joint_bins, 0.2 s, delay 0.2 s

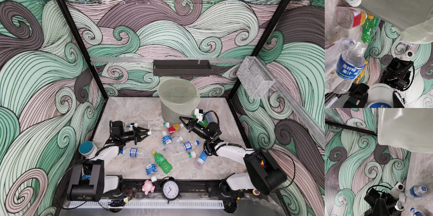R joints 27 81 31 58 -28 81, 324 -54 261, 57 81 11, 24 -3 -97, 0. L joints 0 73 27 18 67 -84, 277 144 175, 33 -93 -19, 39 -5 92, 29. Camera -129 54 890, 65 0 -76, 0 -100 0

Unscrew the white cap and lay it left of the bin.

131 121 144 77 125 98 59 125 153 161 76 114 182 0
